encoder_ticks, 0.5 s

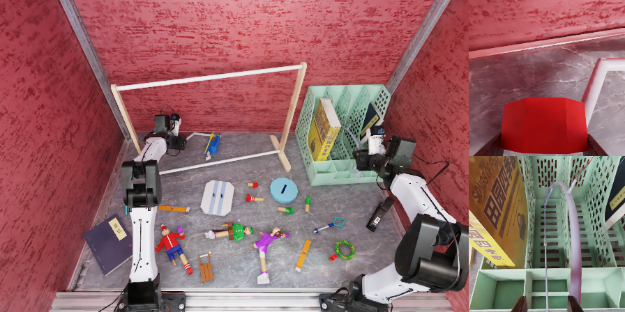R joints -17 89 66 -12 -19 -12, 450 -394 214, 83 5 -56, 6 -100 0, 29. L joints 4 147 123 -24 10 9, 652 313 51, 67 -15 -73, -19 -98 2, 63. Camera -119 73 890, 63 -1 -77, 0 -100 2
1852,3062,2794,1909,1837,1916,29,2089,3718,3446,1774,2167,2154,63

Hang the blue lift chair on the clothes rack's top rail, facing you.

1852,3062,2794,1909,1837,1916,30,2023,3522,3280,1874,2151,2308,22
